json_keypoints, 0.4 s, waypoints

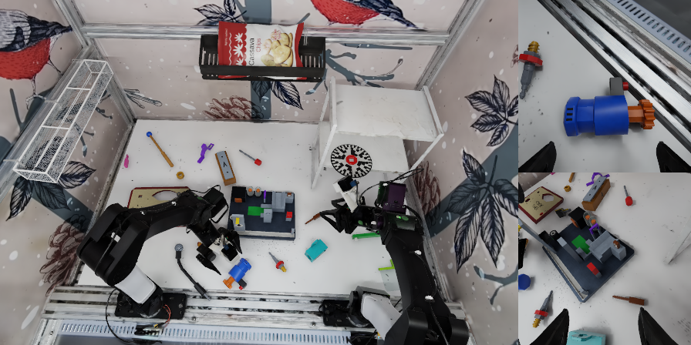R 259 -215 170, 44 68 -58, 72 -66 -23, 59. L 126 83 60, -47 -52 -71, -75 66 2, 84. Camera -108 -19 932, 54 2 -84, 4 -100 0
{"right": {"points": [206.0, -296.7, 240.3, 230.5, -188.8, 179.3, 287.2, -241.1, 161.1]}, "left": {"points": [183.3, 145.3, 144.7, 87.2, 117.0, 60.5, 165.7, 48.3, 58.6]}}

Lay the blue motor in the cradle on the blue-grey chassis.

{"right": {"points": [206.4, -296.7, 241.8, 231.0, -188.6, 180.9, 288.4, -241.6, 162.8]}, "left": {"points": [175.5, 128.1, 121.5, 80.2, 95.3, 38.0, 160.1, 28.3, 38.2]}}
